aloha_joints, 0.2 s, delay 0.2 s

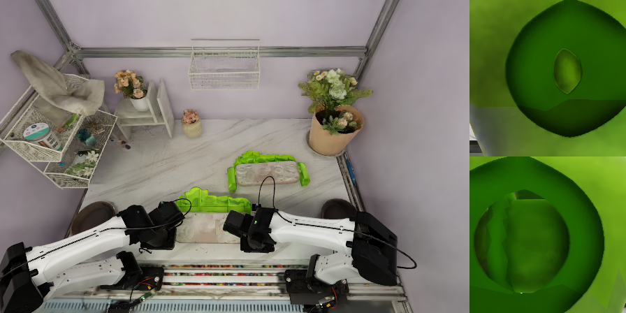R joints 67 79 48 -56 7 68, 101 -104 68, 13 0 -99, -1 -100 0, 33. L joints -52 57 36 -64 -7 -50, 104 200 71, 13 0 -99, 0 -100 0, 36. Camera -139 -46 894, 59 2 -81, 2 -100 -1
[-0.905, 0.990, 0.629, -1.109, -0.120, -0.880, 0.40, 1.169, 1.375, 0.845, -0.986, 0.127, 1.183, 0.36]

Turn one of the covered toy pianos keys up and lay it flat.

[-1.336, 0.958, 0.495, -0.855, -0.664, -1.311, 0.08, 1.374, 1.251, 0.643, -0.789, 0.649, 1.355, 0.09]
